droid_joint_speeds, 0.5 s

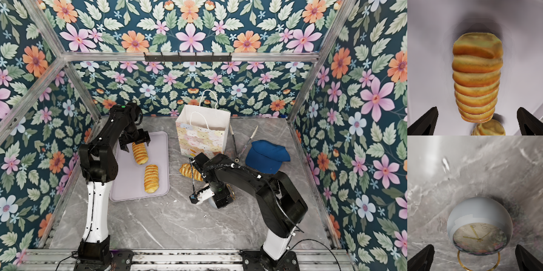R joints 42 100 69 -62 6 -72, 235 -125 69, 2 -12 -99, 92 39 -3, 93. L joints -4 143 135 -82 0 -28, 483 269 71, 0 1 -100, 39 -92 -1, 92. Camera -105 -61 893, 63 0 -78, 0 -100 0

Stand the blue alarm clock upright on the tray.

[-0.01, 0.04, -0.16, 0.20, 0.00, -0.01, 0.00, 0.00, 0.01, -0.22, 0.19, 0.00, 0.00, 0.02]
